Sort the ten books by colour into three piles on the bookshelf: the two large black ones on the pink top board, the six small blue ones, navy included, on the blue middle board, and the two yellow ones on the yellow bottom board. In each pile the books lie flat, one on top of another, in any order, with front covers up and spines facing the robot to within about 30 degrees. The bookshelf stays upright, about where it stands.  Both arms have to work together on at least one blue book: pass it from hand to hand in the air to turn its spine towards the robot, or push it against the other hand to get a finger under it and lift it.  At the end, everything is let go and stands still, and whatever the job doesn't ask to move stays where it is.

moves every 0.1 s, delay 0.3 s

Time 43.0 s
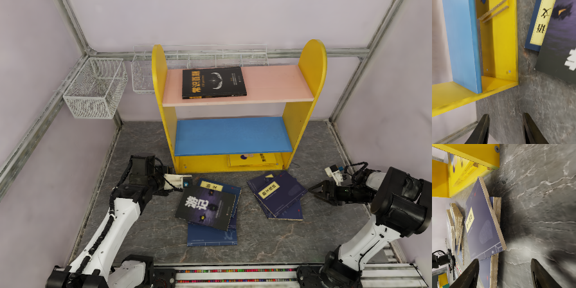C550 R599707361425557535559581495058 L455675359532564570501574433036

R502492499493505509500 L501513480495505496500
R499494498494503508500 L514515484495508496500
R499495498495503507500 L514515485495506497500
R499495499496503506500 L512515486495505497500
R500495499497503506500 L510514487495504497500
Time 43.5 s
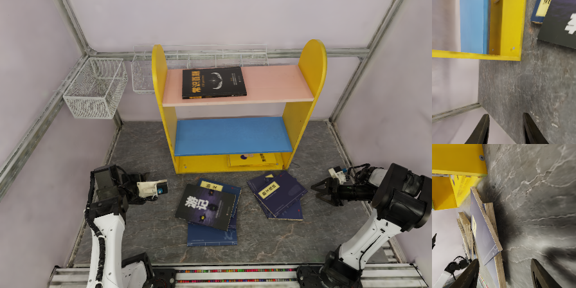C550 R601707361424555534553583483058 L442672353530559575508577436036

R500496499497502505500 L508511489495503498500
R500498499498501504500 L505506493497502499500
R499498499 L503503496
L501502498
hold
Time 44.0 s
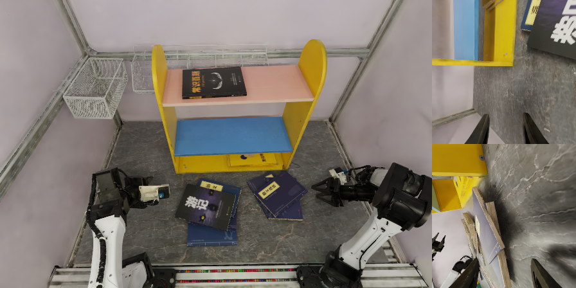C550 R602706361422553534548585478058 L445675350534561571508574433036

hold
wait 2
R495503507502501498500
R489506514502502498500
R481506518502502498500
R475504518
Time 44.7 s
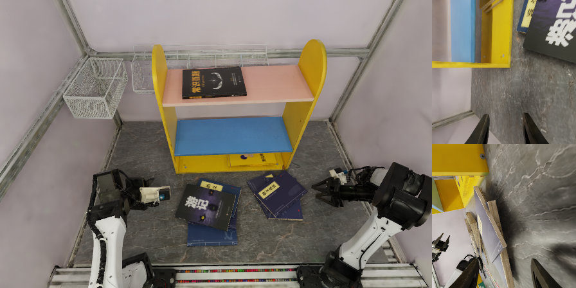C550 R601706361422552534547586478058 L445676350535562571508573433036

R474502518503501498500
R476501519504502498500
R475502514503501499500
R473504509502500499500
R482502506
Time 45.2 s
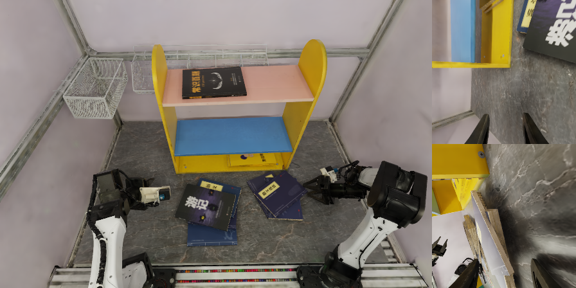C550 R592709366422553533548585477058 L445676350535562571508573433036

R491501504
R498501504502501498500
R500501502502501497500
R499501502502500497500
hold
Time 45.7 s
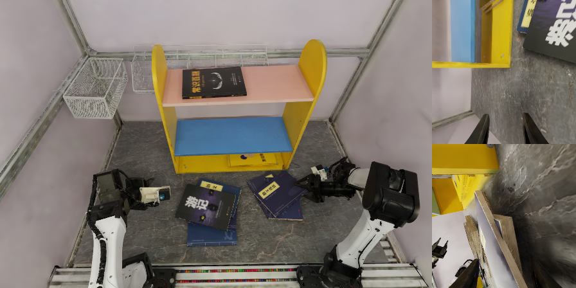C550 R586710367421551533546586478058 L445676350535562571508573433036

hold
hold
hold
hold
hold
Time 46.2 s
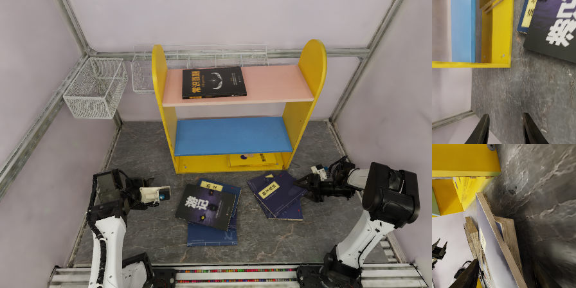C550 R585710368421551534547586479058 L445676350534561571507574433036

hold
hold
R500493497504499509460
R498485496509498517460
R499482493511498524461
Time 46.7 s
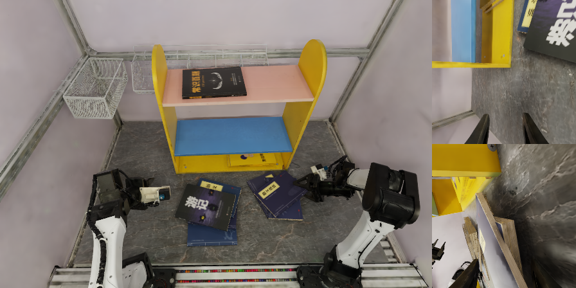C550 R585710368422552534548585480058 L445676350534561571507574433036

R500483491510498527480
R505493493505500524488
R507492498503502524488
R502477506499505519488
R497464512496508513490
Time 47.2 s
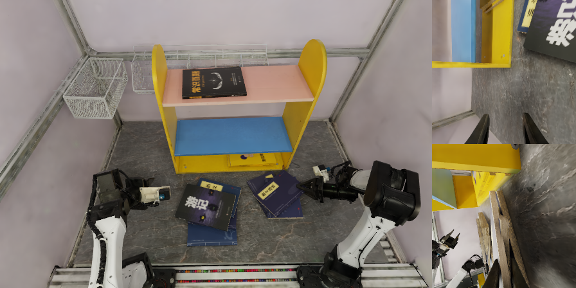C550 R586708366413534536532594489013 L445676350534561571507574433036

R482445512496508508490
R471432510497508505490
R460429508498507504490
R459435510497508504490
R459447505498505504490
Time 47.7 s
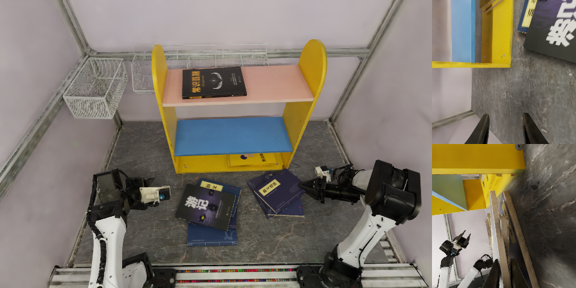C550 R583699366413530539527595487013 L445676350534561571507574433036

R459456500500501505490
R474471500500500505490
R489483502500501505490
R499490506500501504490
R501492505501501503490
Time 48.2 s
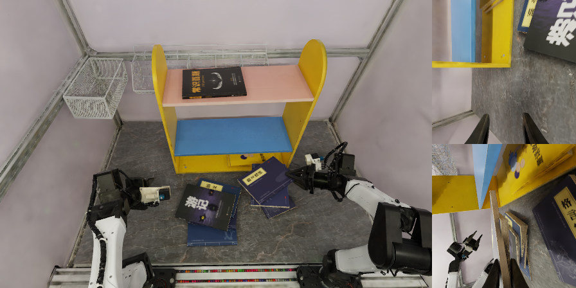C550 R565679364414531540528595487013 L445676350534561571507574433036

R501491504502500503490
R501491504503499503490
R500491503503498502490
R500492502503498502490
R499493502503498502490
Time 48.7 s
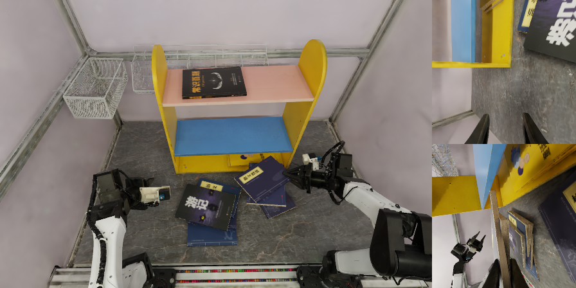C550 R565679365415531542527595484013 L445676350534561571507574433036

R499493502503498502490
R500495502
R500496502
R500498502
hold
